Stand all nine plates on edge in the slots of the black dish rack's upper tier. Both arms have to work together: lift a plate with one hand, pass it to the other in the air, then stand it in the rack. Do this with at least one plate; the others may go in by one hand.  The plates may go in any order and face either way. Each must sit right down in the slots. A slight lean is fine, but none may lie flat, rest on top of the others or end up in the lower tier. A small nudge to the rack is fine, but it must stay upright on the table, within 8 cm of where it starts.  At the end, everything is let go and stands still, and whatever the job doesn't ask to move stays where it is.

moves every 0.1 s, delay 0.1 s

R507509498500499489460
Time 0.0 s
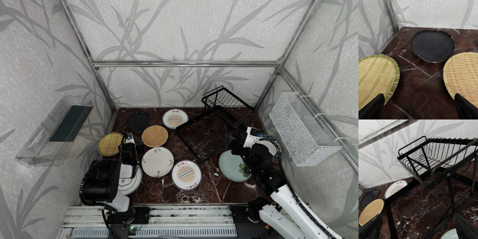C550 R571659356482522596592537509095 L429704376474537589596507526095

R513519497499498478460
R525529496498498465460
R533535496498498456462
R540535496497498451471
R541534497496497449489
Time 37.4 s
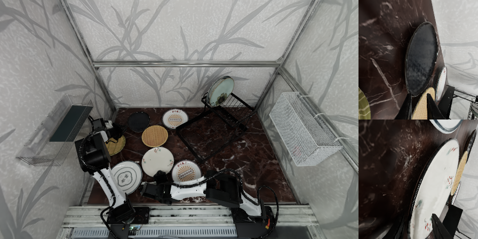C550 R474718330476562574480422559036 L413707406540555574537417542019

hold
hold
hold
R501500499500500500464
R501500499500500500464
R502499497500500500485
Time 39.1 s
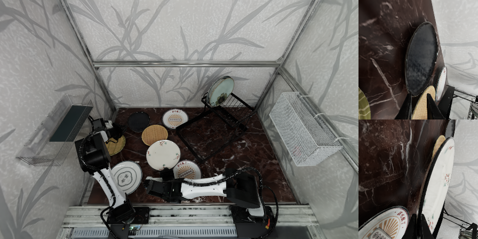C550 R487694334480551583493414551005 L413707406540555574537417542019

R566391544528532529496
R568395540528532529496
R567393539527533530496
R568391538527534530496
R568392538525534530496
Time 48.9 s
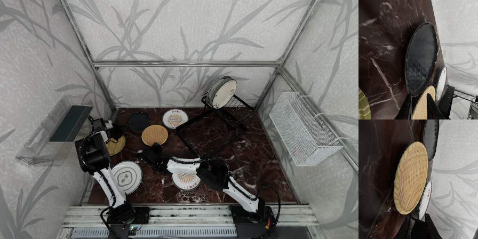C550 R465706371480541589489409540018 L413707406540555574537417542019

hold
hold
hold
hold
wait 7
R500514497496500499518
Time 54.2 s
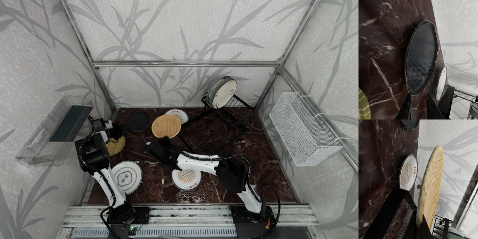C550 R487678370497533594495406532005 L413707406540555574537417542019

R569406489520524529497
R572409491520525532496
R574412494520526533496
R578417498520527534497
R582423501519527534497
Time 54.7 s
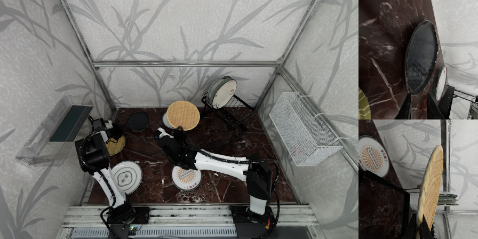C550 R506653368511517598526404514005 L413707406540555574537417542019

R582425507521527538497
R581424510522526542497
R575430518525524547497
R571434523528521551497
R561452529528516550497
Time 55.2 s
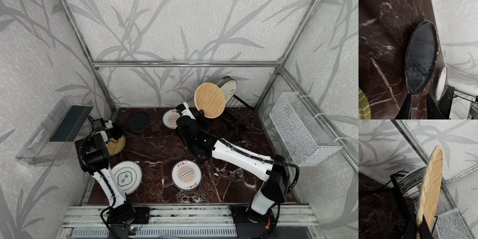C550 R535630378538507592566428478005 L413707406540555574537417542019

R551465535529512549497
R541474537530507547497 L501498503502489499500
R532480538530504546497 L502495506503479498500
R523490539529501542497 L511496499502468494500
R518495539528498539496 L519492498502461492500
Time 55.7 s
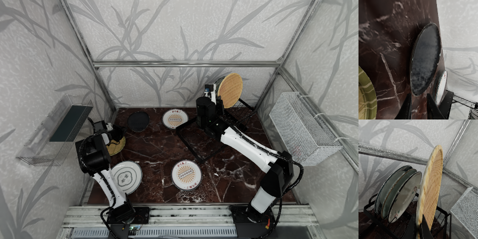C550 R553626392551504586583470453005 L413709403532556577531417547019

R514498535526497535497 L522484494503460492500
R512498533525496532497 L518478493505461493500
R507499524518497523497 L512483496505472496500
R504500517513498515496 L510494498504483497500
R500495508509498510497 L502502502502490498500
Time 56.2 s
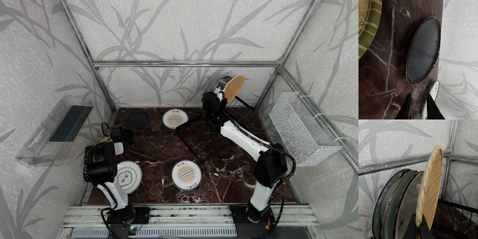C550 R559634407552504586585506448005 L427706398507555583506416554019

R500488503509499508497 L499504502501494499500
R500484499509499507496 L497502503502496500500
R501482498509499506497 L499502503502497500500
R501482498508499506497 L500503502
R501483498507499506497 L501503502
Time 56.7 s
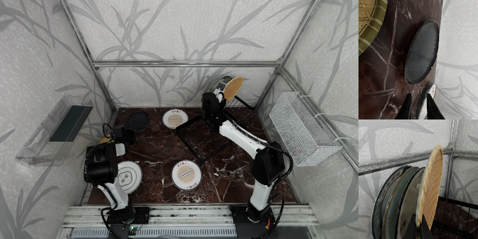C550 R559635408551503586585510449005 L426706398503554584503416554019

R501485498506499505497 L501504502
R501486498505499504497 L501505501
R501487498504499503497 L500506500
R502489497503500502497 L500506499
R502490497 L501503499
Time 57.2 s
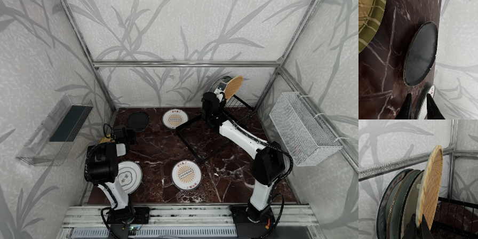C550 R558634408550502587585514450005 L426707398502553585502415553019

R502491497
R502492497
R502494497
R502496498
R501498499
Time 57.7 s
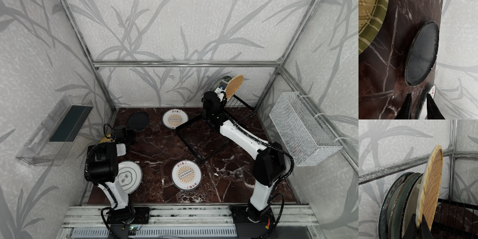C550 R559631408550501587585516450005 L427707398502553585502415553019

hold
R500502500
R501503500
R500503500
R500503500
R500503500
R500502500
R500503500
R501502500
R499512501501500499497 L500513500496500501515
R498522502 L500526500493500501515
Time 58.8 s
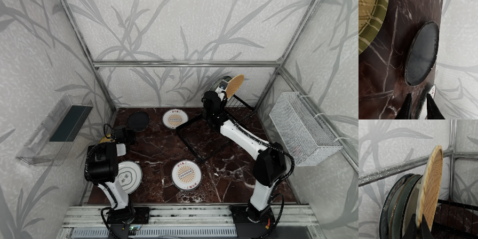C550 R559631408550501587585517451005 L427707398502553585502415553022

R497534504501501498497 L501535502490500502508
R496540505 L500535505489500502500
R494542506498501497497 L500524513492500502500
R492547508494500495497 L499516520494500502500
R491550508491500493497 L499511525496500502500
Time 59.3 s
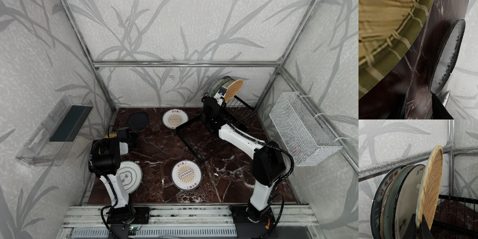C550 R559639407551499586585518450005 L428720399502563578502422563033

R492551507488499491497 L500512526495500501500
R495537506491499493497 L500508523496500501500
R497523504494499495497 L500503519497500500500
R497517504496499496497 L500504509497500500500
R495516503496499497497 L499504504497500500500
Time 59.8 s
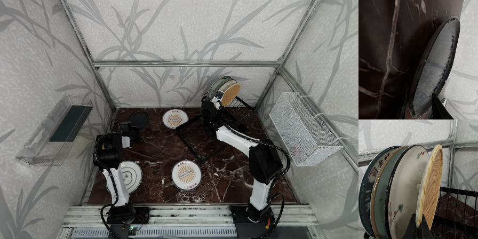C550 R558647408551501586585512449005 L428720410502562579503421562033

R495517503496499497497 L499504502
R495517503496499497497 L499504502
R496517503496499497497 L499504502
R496517503496499497497 L499504502
R496516503496499497497 L499504501
R497515503496499497497 L500504499
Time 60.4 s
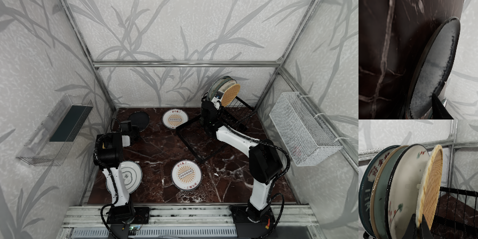C550 R558647408551502586585511449005 L428720411502562578503422562033

R498511503497499498497 L499504499
R498505502 L500504499
L500504499
L500504498
L500503498
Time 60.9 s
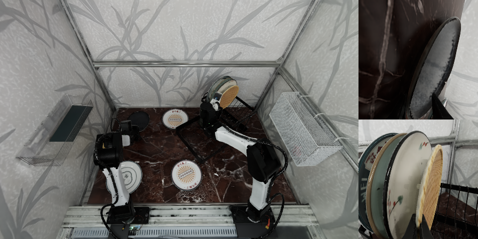C550 R558651409551503586586508449005 L428720411502563578503422563033

L500504498
L500503498
L500503498
R500501500500500500515 L500503497499500500468
R500502500499500499515 L500503497499500500468
R497502486497502498512 L500496498502500500487
R494502473495504496500 L500495496502500500493
R484497458491501489500 L500495496501500500493
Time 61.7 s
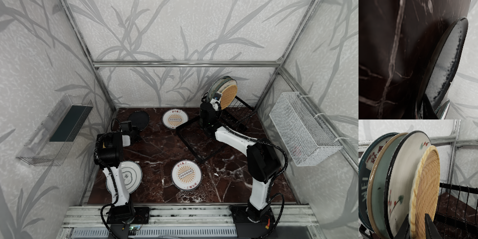C550 R557652408551504586586506449018 L428722410502564577503423564008

R476490447487497482500 L500495496501500500493
R467482438483490472500 L500459499509502501493
R464480434480485463500 L500423501518504503493
R462486432479482456500 L515410485515513505493
R461491434480480453500 L529407472510521506495
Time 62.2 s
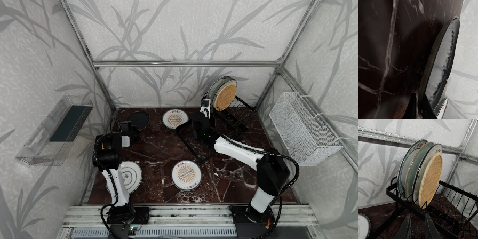C550 R542646389538505592590477464018 L428717408502563578505422563006

R461496437482479451500 L545407462509531508495
R461498439485479450500 L555401460511537509495
R460501441488479450500 L563391461517542509495
R460503443491478450500 L566387460519544508495
R459505445494478450500 L565393457520546507495
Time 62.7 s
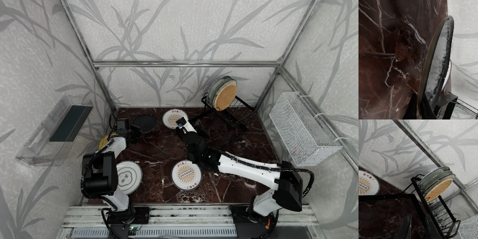C550 R522642364509508599569428500018 L443696388521570568532429563006

R458507447497478450500 L564396454520546506495
R456507451500479454500 L564399452522547504495
R455506454502480459500 L565402450522547502495
R466508468502486471500 L559409455523543499495
R475511480502491481500 L553415461523538497495
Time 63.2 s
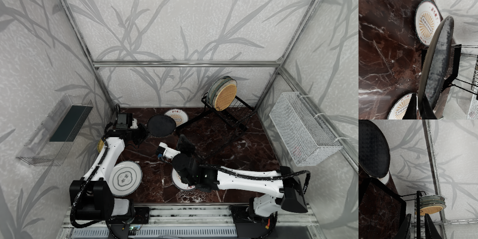C550 R503643343483511598521403515018 L465673369547571553564432534006

R489511491501496489500 L539429475522528495495
R495507496501499494500 L530438487521520494495
R497504497 L520446496519513492495
R497504497 L515449500519509491495
R498504497 L513450502519508491495
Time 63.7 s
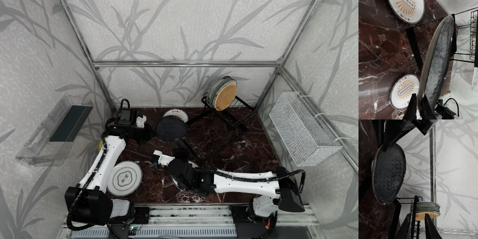C550 R499645340480512597507401514018 L474664361557570543572433515006

R498504497 L513450503519508490495
R499503497 L514450503518507490495
R500503498 L514450503518507490495
R501502500 L513452503518507490495
R502502500 L512461502515506491495
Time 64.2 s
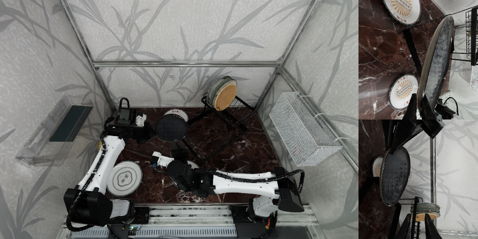C550 R498645339479512597507401514018 L475660361558568545571431511006

R502502501 L510474504511505493495
R502502501 L507487506506503496495
R502501500 L503497507503502498495
L501500505
L500502505
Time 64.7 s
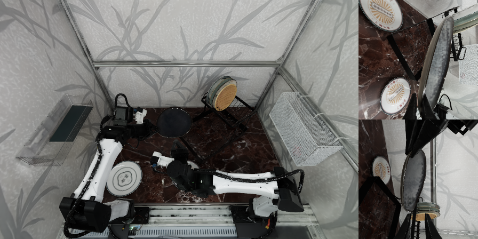C550 R499645339480512597507401514018 L478651361565558549567425499006

L500503503
L499504503
L499502501
hold
hold
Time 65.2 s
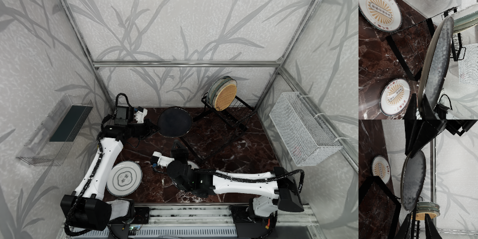C550 R499645340480512597507401514018 L478652362566558549566425498006

hold
R494510507494497503516
R487520513489494506516
R484525524486494506509
R483523533486495506500
R485513535490496506500
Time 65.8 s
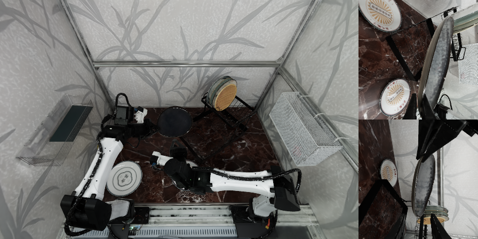C550 R496652343477519595510403522033 L478651362566557549566425498006

R486505533494497506500
R491502525497498503500
R495500520498499502500
R497497513
R496493509500498503500
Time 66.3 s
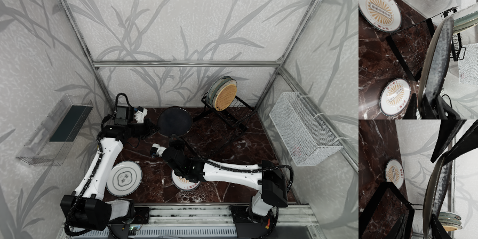C550 R495658353478526594510405529033 L478651362566557549566425498006

R495491506500498503500
R495491505501498503500
R496491505501498503500
R496491505501498503500
R496492505
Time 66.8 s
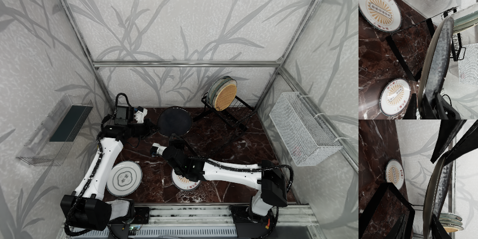C550 R495658354477526594511405529033 L478651362566557549566425498006

R497493503
R498494502
R499498500
hold
hold
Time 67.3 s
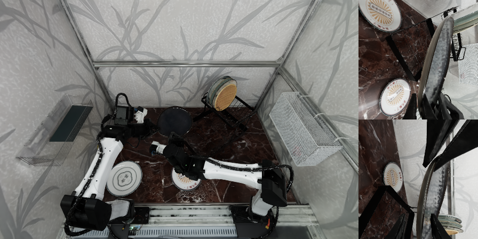C550 R494656355475525594513405529033 L478651362566557549567425498006

hold
R500500500500501500467
R500500500500501500467
R501500501500501500486
R501502500499500499495
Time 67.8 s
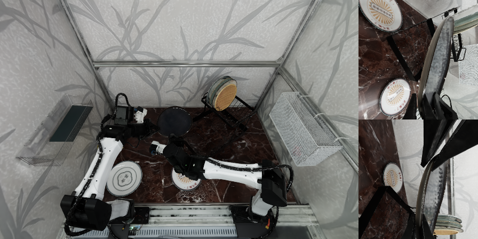C550 R494655355475525594514405529007 L478652362565558549567425499006

R501502500499500499495
R501502500499500499495
hold
hold
hold
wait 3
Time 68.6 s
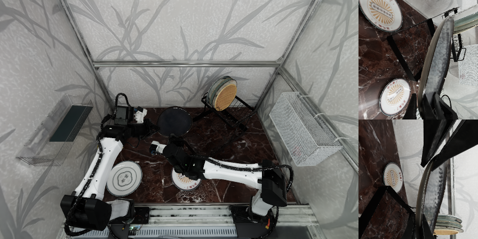C550 R494655355475525594513405529007 L478652362565558549566425500006

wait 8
L498510498496498502514
L495519497491496503513
L486516488487495502511
R499494500 L478513478482493501500
R510471496507504509495 L474522496482489496500
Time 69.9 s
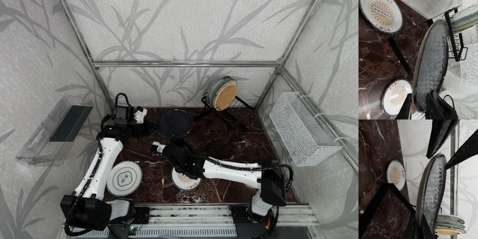C550 R494659355477530592509406533007 L476651362564558550568427498018

R524446494511507518495 L473534516483486492500
R547424502513517526495 L484556539483484489500
R567402510516526532495 L495572556483483486500
R581392518518534539495 L502580561483483485500
R591397523517538541495 L503576562486483484500
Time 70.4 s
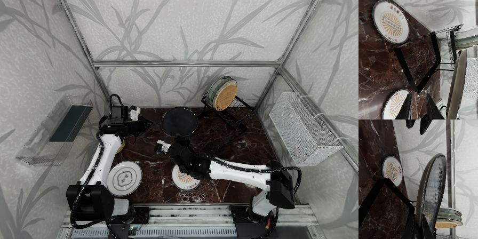C550 R505648357484522596522406526007 L470662377563554556560421509018

R592410526516539542495 L504572561488483484500
R589422525516537542495 L504572559488482484500
R581435529516533543495 L504569561489483484500
R574444533517531544495 L504566563490483484500
R566448538521525548495 L502567557489484486500
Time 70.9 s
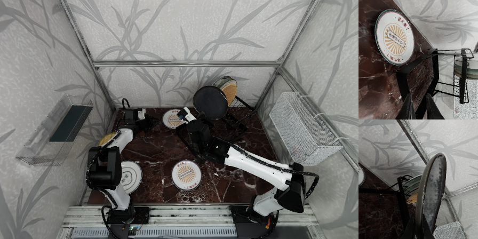C550 R532629370517511598560420498007 L472682400564545562546413516018

R557452541524520551495 L501564551489484487500
R547464541526514552495 L499559530487487491500
R538468541529509552495 L497559511484490494500
R529471536530505551495 L496546500484492496500
R524471533532502549495 L496536497485492497500
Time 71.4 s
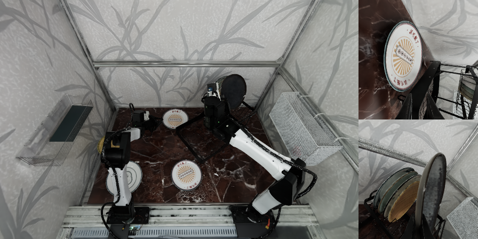C550 R556621391542506591587467463007 L474699415564540565536409521018

R518473527530501543495 L496531496486493497500
R514475524529500538495 L496531496485493497500
R508478518523499528495 L495532495485493497500
R503479514518498520495 L496533494484493498500
R500475506515498514495 L496532493485493498500
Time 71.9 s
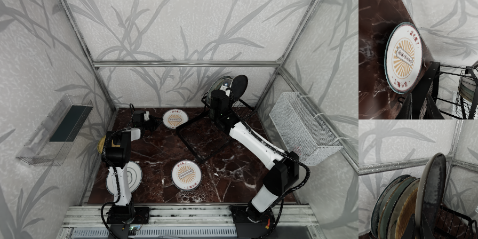C550 R562626401544506590590502456007 L473701416563540566534409523018

R499471501514499511495 L496526493488495499500
R499468498514499510495 L498518493491497499500
R500466497514499510495 L499512493494499500500
R501466497514499510495 L500509494496499500500
R501467497514499509495 L501505496
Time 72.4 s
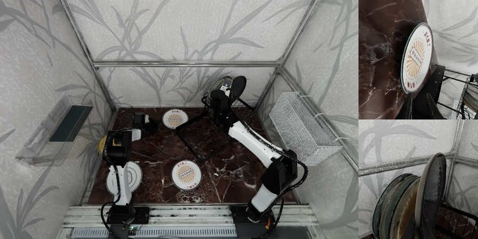C550 R562627402543506590590505457007 L472707414561546565532411534018

R501468497513500508495 L501502498
R501473496511500507495
R502479496508500505495 L500498500
R502487497505500503495 L500498501
R502493497 L500498501
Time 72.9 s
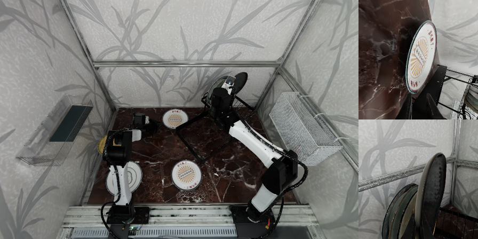C550 R562620403543500590589515458007 L472708414560547564532412535018

R501495497 L500498501
R501497497 L500498501
R502497497 L500498501
R502497497 L500498501
R501499498 L500498501
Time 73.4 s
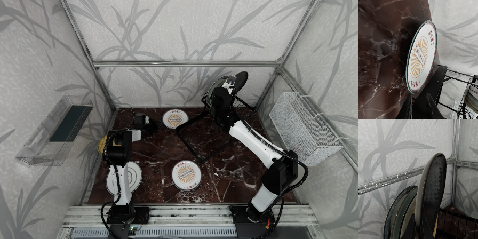C550 R562619402543499590589517458007 L472708414560547564532412535018

L500498501
R500503500 L500498501
R500504501 L500498501
R500504501
R500504501
R499504501
R499504501
R499503501
R500503501
R500510500500501499495 L501513500498500503518
R500516500502501498495 L502527499495500506518
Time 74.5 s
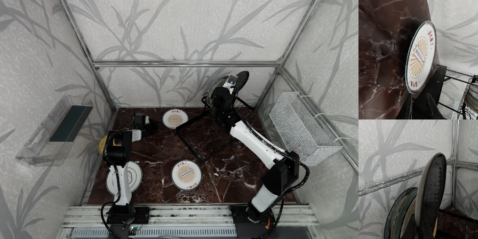C550 R562618402543499590589517458007 L472707414560547564532412534022

R499528500502501497495 L505535501492499507510
R499533500503502497495 L507538503491499508500
R498534502503501498495 L510530508492499507500
R497534504502501498495 L512522513493499506500
R495534505500501498495 L515515517494498504500
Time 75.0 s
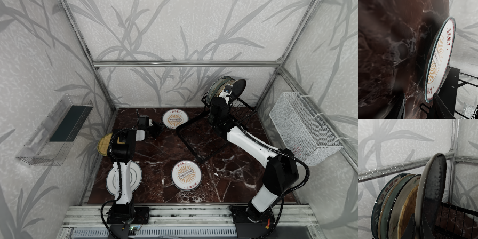C550 R563633402544498590589512457007 L476719415557556560539417540036

R494537507497500497495 L517512518494498502500
R492542509494500495495 L515505515496498501500
R491546509491499493495 L512501513497499500500
R493533507493499495495 L506501507497498500500
R495519505495499497495 L502502505497498499500
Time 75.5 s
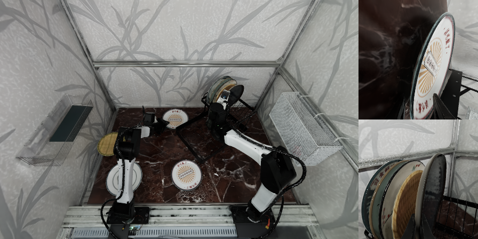C550 R562641403544499590589509456007 L482719422557556560541417538036

R496512504497499498495 L499505501496498499500
R496512504497499498495 L499506501496498499500
R496512504497499498495 L500505501496498500500
R496512504497499498495 L499505501496498500500
R496512504497499498495 L499504500496498500500
R496512504497499498495 L500503500497499500500
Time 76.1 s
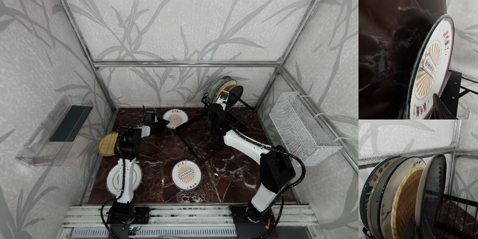C550 R562642403544499590589508456007 L482719423557556560540417539036

R496511504497499498495 L500502499
R496511503497499498495
R497508502497499498495
R498503500
hold
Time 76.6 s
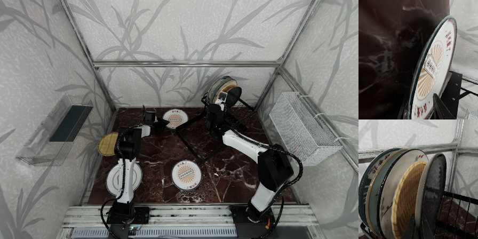C550 R561645404544501590590505456007 L482719423557557559540418541036

R499498499
R500498499
R500498499
R500498499
hold
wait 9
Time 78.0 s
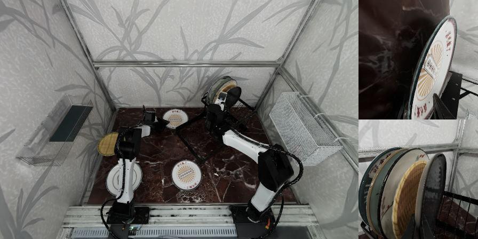C550 R561645404543501590590504457007 L482719423557557559540418541036

R500503499500500500514 L499501499500500500464
R499507500498500499513 L499501499500500500464
R497510487495502497510 L498499499501500499486
R495516476492504494500 L497497498
R487515461487502486500 L497497498
